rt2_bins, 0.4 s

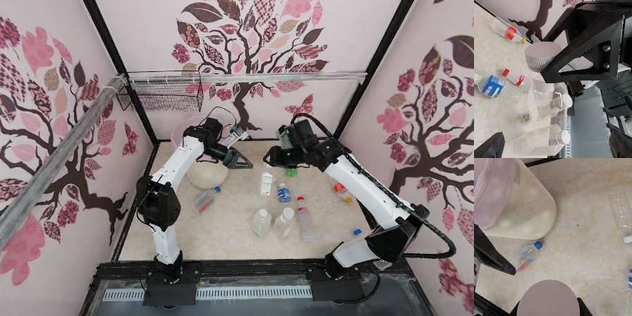R 315 -74 315, 49 49 -72, 17 -87 -47, 39. L 297 13 317, -24 -91 -34, -73 -6 68, 88. Camera -153 53 868, 66 0 -75, -2 -100 -1

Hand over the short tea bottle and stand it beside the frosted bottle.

0 128 128 128 128 129 128 159 128 128 128 128 128 128 0
